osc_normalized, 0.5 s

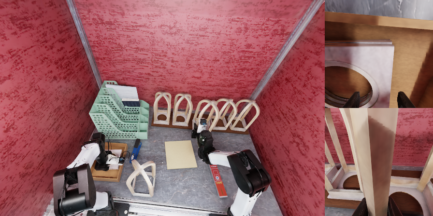R 489 -156 142, 98 9 -16, 9 -100 -1, 21. L 206 383 39, 1 1 -100, -99 -11 -1, 45. Camera -78 53 872, 69 4 -72, 9 -100 3

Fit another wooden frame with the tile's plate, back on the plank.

[0.269, -0.002, -0.020, 0.002, -0.002, -0.009, 1.00, -0.004, -0.001, -0.017, 0.000, 0.000, 0.000, -0.02]
